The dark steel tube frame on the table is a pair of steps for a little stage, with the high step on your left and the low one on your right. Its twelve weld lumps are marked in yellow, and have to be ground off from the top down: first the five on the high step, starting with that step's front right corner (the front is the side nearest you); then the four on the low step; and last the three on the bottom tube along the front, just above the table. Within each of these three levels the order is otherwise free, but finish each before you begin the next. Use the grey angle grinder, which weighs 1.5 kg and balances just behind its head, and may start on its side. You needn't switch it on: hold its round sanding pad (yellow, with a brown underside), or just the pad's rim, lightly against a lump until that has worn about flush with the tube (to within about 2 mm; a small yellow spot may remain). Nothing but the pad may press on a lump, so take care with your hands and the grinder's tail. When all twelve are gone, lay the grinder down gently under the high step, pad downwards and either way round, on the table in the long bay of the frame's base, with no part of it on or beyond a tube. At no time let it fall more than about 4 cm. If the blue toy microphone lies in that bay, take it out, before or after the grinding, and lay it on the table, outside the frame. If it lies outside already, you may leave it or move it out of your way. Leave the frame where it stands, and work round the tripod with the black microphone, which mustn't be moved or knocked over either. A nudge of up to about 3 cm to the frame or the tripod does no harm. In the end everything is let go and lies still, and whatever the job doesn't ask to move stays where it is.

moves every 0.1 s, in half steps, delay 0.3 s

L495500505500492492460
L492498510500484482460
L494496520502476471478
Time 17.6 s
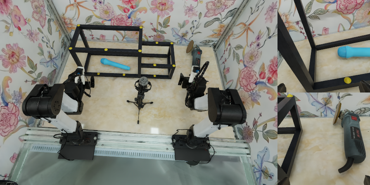C562 R580687384506529596600501494094 L421682382505512599598519493094

L498492529502472463500
L502490538504468456500
L504490538506464454500
L508496537506464452500
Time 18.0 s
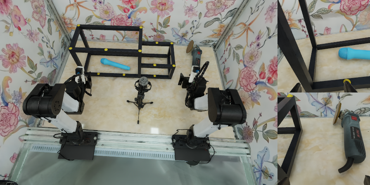C562 R580687384506529596600501494094 L422682384500512599599513498054

L507500533504462452500
L507500531506462452500
L510502528506462452500
L512508526508462451500
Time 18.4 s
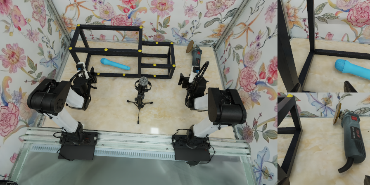C562 R580687384506529596600501494094 L426680390490510599599492511054

L513512524508462453500
L515514519508462455500
L516514517510460455500
L518514515511460457500
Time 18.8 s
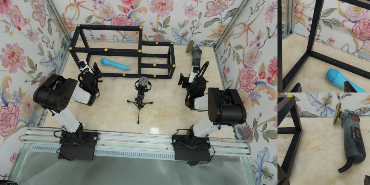C562 R580687384506529596600501494094 L430679395478509597592470524054

L520516514513460456500
L519522510513460458500
L520524508514460460500
L520528506514460462500
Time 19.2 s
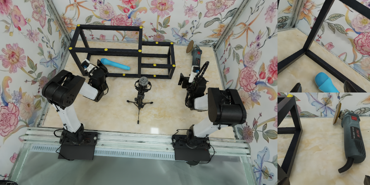C562 R580687384506529596600501494094 L436679399465509593579449534054

L519528504516460464500
L517530504517460467500
L517534502518460469500
L513538501519460473500
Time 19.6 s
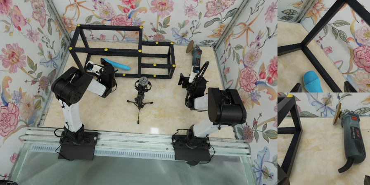C562 R580687384506529596600501494094 L441680402452509587560430540054

L508540500521460475500
L497544505518460480500
L488544509517460484500
L469542515506462492500
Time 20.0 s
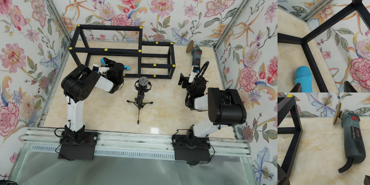C562 R580687384506529596600501494094 L446683404440509579539417539054

L451544519498464498500
L440538515484472503500
L435534512475478508500
L448530507467488509500
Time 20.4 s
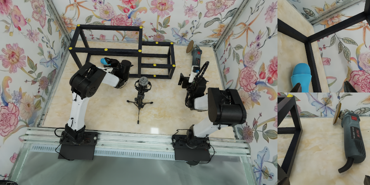C562 R580687384506529596600501494094 L447688408429509570523409536054

L463530510462496506500
L476534513460504503500
L483536514459508499500
L493538514460512497500
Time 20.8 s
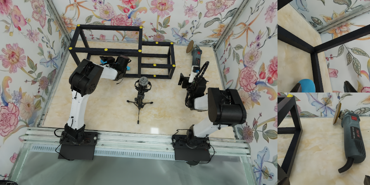C562 R580687384506529596600501494094 L438690412422514562518412543054

L501536514462514494500
L509532512464516494500
L513530511466516493500
L509526504470512496500
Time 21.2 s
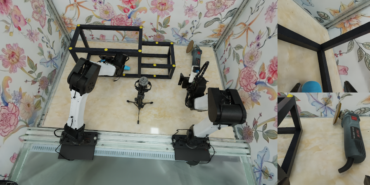C562 R580687384506529596600501494094 L437693415426525562517418554054

L509522502475510499500
L506522501477510499500
L508520500477510499500
L506516501480510500500
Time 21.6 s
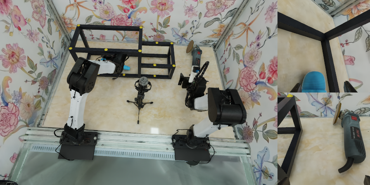C562 R580687384506529596600501494094 L439696418432536564517423561054

L506512501484508502500
L506510501486508501500
L502508500488504503500
L500504498489504505500
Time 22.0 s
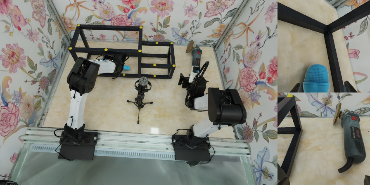C562 R580687384506529596600501494094 L441698418437542565517426565054

L498502498491502506500
L495502497491500506500
L495500497491500506500
L495500497491500506500
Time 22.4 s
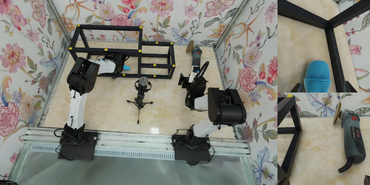C562 R580687384506529596600501494094 L443699419439545565518427566054

L495502497493500506500
L495506495495500505500
L495506497
L496504499
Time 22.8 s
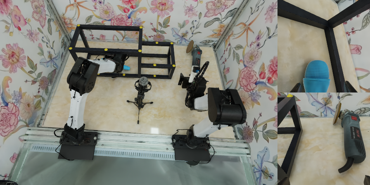C562 R580687384506529596600501494094 L443698419439545565518429568054

L496504499
L496504499
L496504499
L496502499
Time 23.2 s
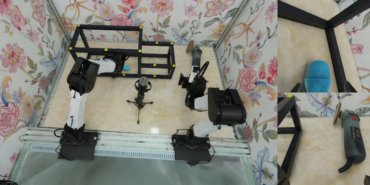C562 R580687384506529596600501494094 L443698419439546564520430569054

hold
hold
hold
hold
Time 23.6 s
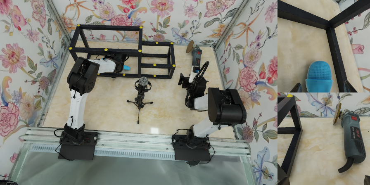C562 R580687384506529596600501494094 L442699419438546564520430569054

L508506500497504497500
L519512502492510494500
L523514503492514492500
L527518502490516490500
L530518504490516490500
L530518504490516490500
L530518504489518488500
L530518506489518488500
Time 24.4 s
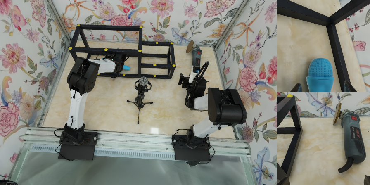C562 R580687384506529596600501494094 L443700419441548565521432570054

L528518506489518488500
L524516505489518488500
L522514505491516488500
L520514506491516488500
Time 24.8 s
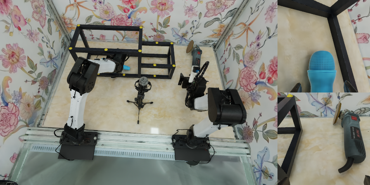C562 R580687384506529596600501494094 L446702419446553566524435572054

L520512506492516490500
L520510506492518490500
L521508503492518490500
L521508503492518490500
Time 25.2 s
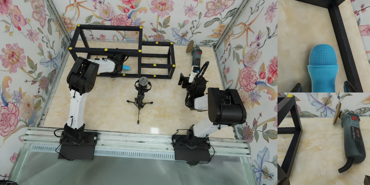C562 R580687384506529596600501494094 L447704420452558566526438574054

L524504505493518487500
L526502506495518487500
L528502504493518487500
L529506502493518487500
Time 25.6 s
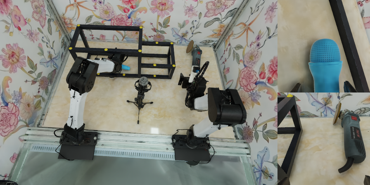C562 R580687384506529596600501494094 L449706420457562566530441575054

L530506497491518488500
L530508497491518488500
L528508496491516488500
L525508494493514487500
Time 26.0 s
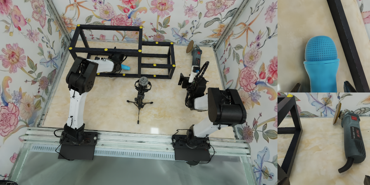C562 R580687384506529596600501494094 L450707421461563567533441574054

L523508493493512487500
L523508493493510487500
L521508491493510487500
L521508491493510487500
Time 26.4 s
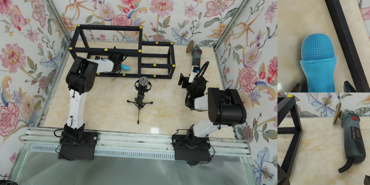C562 R580687384506529596600501494094 L450707422463563568535442573054

L518508490493508489495
L516508490494506493495
L513506493495504495492
L505504495497502497492
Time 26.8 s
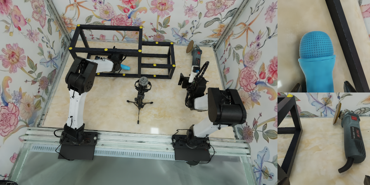C562 R580687384506529596600501494094 L451707422466565568535441573053

L499502496498500498492
L498498498500498500492
L498498500500498502492
L498496500500498502492
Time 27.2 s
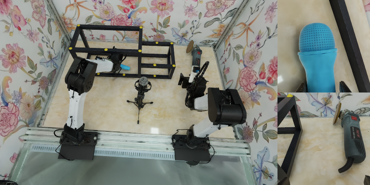C562 R580687384506529596600501494094 L453708421470567568535442573042

L496494501503498503492
L494494501501498504492
L494494501501498504492
L494494501501498504492
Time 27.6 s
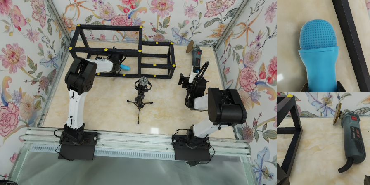C562 R580687384506529596600501494094 L453708421471568567534442574033

L494496501501498504506
L494496501
L494496501
L494496501
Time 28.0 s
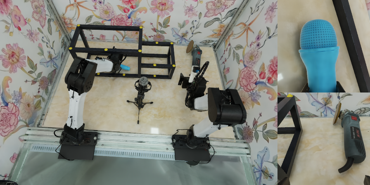C562 R580687384506529596600501494094 L453708421471568567534442574031

L494496501
L496496501
L498496502
L501496504
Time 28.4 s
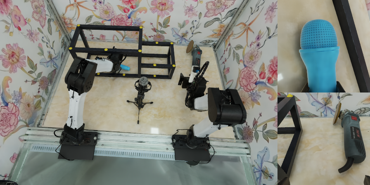C562 R580687384506529596600501494094 L453708421471568567533442574031

L503496505
L503496505
L504496507
L503496505
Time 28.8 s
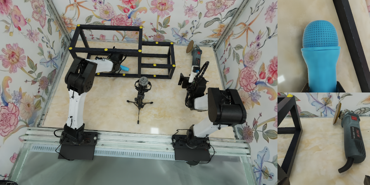C562 R580687384506529596600501494094 L452708420469568566534443575031

L503496505
L505498505
L503498505
L494496501504494499500
L483494498506486501500
L474488495511478502500
L470486494513472501500
L466482495517470502500
L466480495518470500500
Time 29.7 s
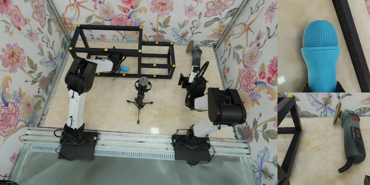C562 R580687384506529596600501494094 L451708420467568566534443575031

L467478497519470502500
L466478495519470502500
L466476493521472501500
L466474495521472503500
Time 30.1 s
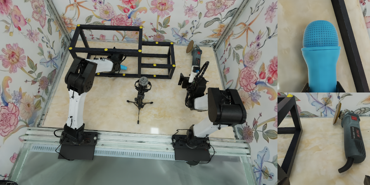C562 R580687384506529596600501494094 L447706420458563565527440575031

L468472495522472505500
L468472493524472505500
L467470491524474507500
L469470491525474509500
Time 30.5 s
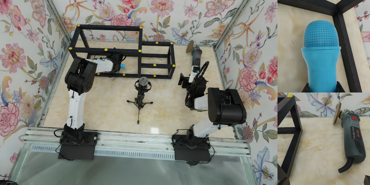C562 R580687384506529596600501494094 L443703419448557564521436574031

L471470488525476511500
L474472485525478513500
L480474482525480513500
L487478476526482515500
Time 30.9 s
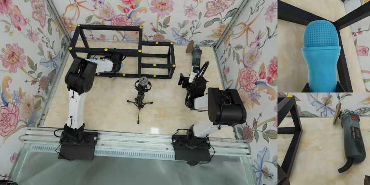C562 R580687384506529596600501494094 L439700418439549562516431570031

L496476472526484517500
L503476469528486516500
L513474466529490518500
L521474467527494519500
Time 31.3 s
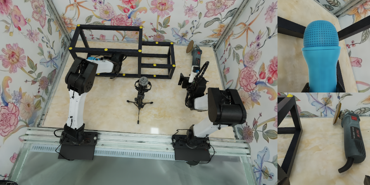C562 R580687384506529596600501494094 L436696416431538561517426565031

L535474472524502515500
L544474478520508514500
L553478490512520510500
L560480501508530506500
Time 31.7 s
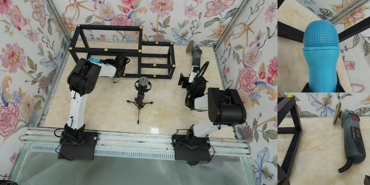C562 R580687384506529596600501494094 L438695412426525562523422559031

L541474491500538498500
L524466480493544489500
L500458461487538487500
L487454450487530487500
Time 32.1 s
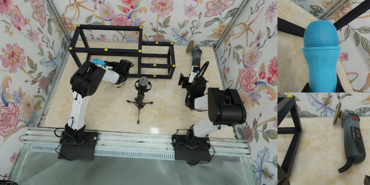C562 R580687384506529596600501494094 L446695409431519570534424555031

L477462442485522487500
L478482449484514491500
L469498443482510492500
L463510436479506490500
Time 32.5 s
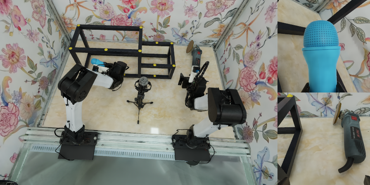C562 R580687384506529596600501494094 L445688402444526578541426554031

L452514421477504489500
L461508437483502487500
L454510443482498484500
L443518445477496481500
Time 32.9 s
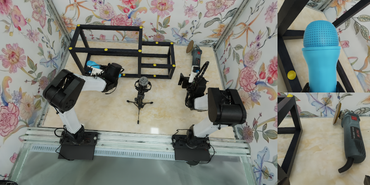C562 R580687384506529596600501494094 L440686393448534578542431559031

L432522442473496479500
L423520460476494475500
L424520482479494472500
L428524498484494473500
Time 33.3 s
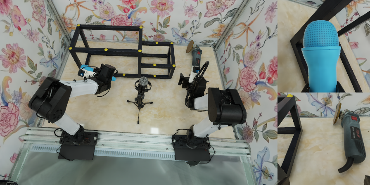C562 R580687384506529596600501494094 L431685385448543574538434565031

L433532505487496476500
L439530512491498477500
L436528518493498479500
L461520517498500482500
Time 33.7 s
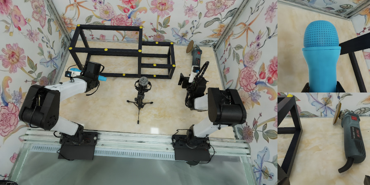C562 R580687384506529596600501494094 L416686382447555564525438574031

L466530522501500485500
L463536527505500487500
L455540528507498486500
L457546520506496488500
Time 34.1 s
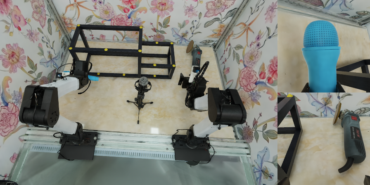C562 R580687384506529596600501494094 L404691382448563557516442580031

L474544514506498492500
L488542511506500492500
L495538505507500494500
L499532504507500494500
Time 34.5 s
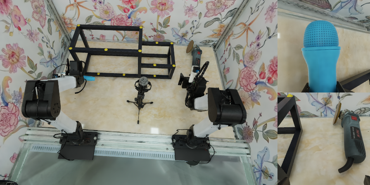C562 R580687384506529596600501494094 L396697384448566554510442581031

L503526505507500496500
L503524503505500495500
L502524502505500495500
L503524497503500495500
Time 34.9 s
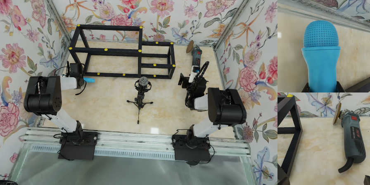C562 R580687384506529596600500494094 L395703384448567553509443582031

L503526495
L503524495
L503518497503500495500
L502512500505500495500
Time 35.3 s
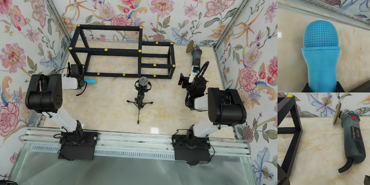C562 R580687384506529596600500494094 L395705384448567552509443582031

L502508502505500495500
L502508502505500495500
L502510500505500495500
L504510499505500495500
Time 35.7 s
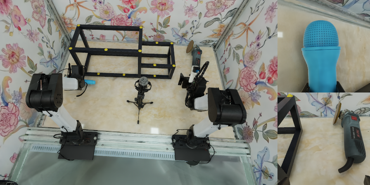C562 R580687384506529596600500494094 L395707383448568552509444582031

L504508499
L502504502
hold
hold
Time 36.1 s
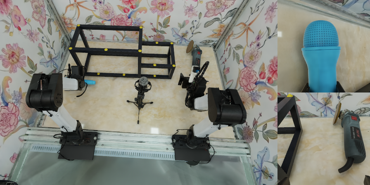C562 R580687384506529596600500494094 L395708383448568553509443582031

hold
hold
L500502498500500500538
L500502498498500500538
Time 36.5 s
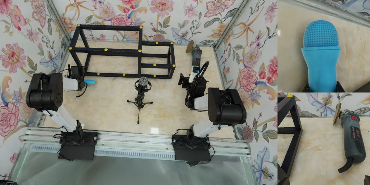C562 R580687384506529596600500494094 L395708383450568554509442581031

L501504496498500500523
L502518481488500501500
L502518481488500501500
L502518481488500501500
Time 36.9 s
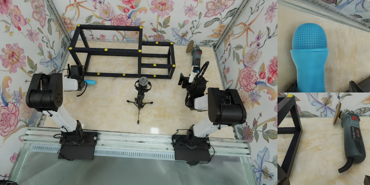C562 R580687384506529596600500494094 L395705386449564557509437578067

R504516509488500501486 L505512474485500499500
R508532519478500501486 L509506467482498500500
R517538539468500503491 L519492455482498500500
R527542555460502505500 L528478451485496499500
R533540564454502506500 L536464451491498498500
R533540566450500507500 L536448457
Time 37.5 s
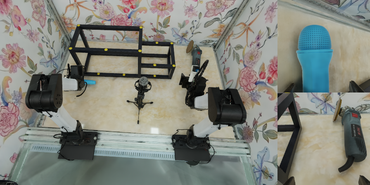C562 R580689386506533594600500493080 L395706383448566554508441580068

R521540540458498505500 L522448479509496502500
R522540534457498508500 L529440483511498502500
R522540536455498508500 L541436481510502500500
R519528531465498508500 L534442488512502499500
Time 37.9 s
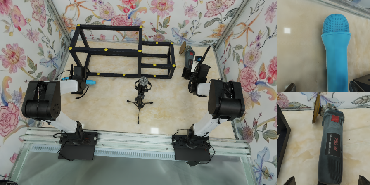C562 R586689399508547588600501491080 L401704374450573547507450586068

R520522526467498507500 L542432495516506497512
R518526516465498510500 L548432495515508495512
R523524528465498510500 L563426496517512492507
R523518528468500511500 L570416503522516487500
